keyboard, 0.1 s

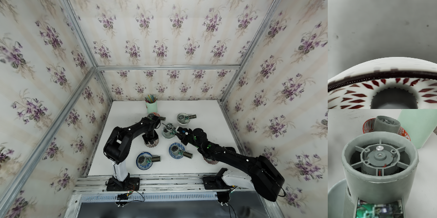R 103 724 407, -66 37 66, 56 -34 75, 36. L -93 847 393, -2 100 -4, 87 3 50, 48. Camera 896, 0 76 65, 100 -1 0

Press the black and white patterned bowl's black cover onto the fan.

R> x36 L> f3 x1
